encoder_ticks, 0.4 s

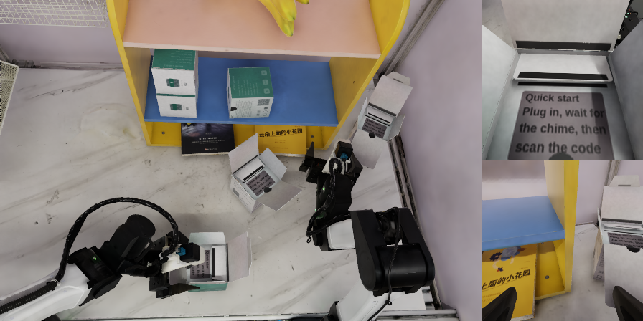R joints 2 104 25 68 16 5, 422 -325 102, 96 -23 -19, -24 -97 -2, 94. L joints -45 73 26 2 35 27, 142 19 87, 0 -82 -57, -100 -3 5, 80. Camera -4 -15 950, 42 -8 -90, -3 -100 8
2076,3236,2334,2827,2226,2102,94,1539,2883,2340,2074,2450,2350,80

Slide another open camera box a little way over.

2076,3236,2334,2827,2226,2102,94,1546,2869,2356,2054,2449,2362,68
